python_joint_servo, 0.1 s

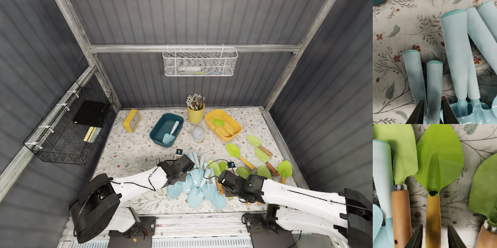R joints 56 68 33 -42 18 52, 151 -160 43, 35 1 -94, 5 -100 1, 35. L joints -50 86 44 -29 -18 -37, 233 106 44, 43 -5 -90, -17 -98 -3, 26. Camera -49 60 799, 63 -1 -78, -2 -100 -1
right.servo_j([0.981, 1.193, 0.570, -0.738, 0.310, 0.913])
right.gripper.move(0.035)
left.servo_j([-0.874, 1.497, 0.774, -0.506, -0.310, -0.644])
left.gripper.move(0.026)

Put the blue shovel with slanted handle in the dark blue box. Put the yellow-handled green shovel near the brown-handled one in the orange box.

right.servo_j([0.971, 1.226, 0.546, -0.669, 0.316, 0.906])
right.gripper.move(0.034)
left.servo_j([-0.854, 1.542, 0.763, -0.432, -0.285, -0.617])
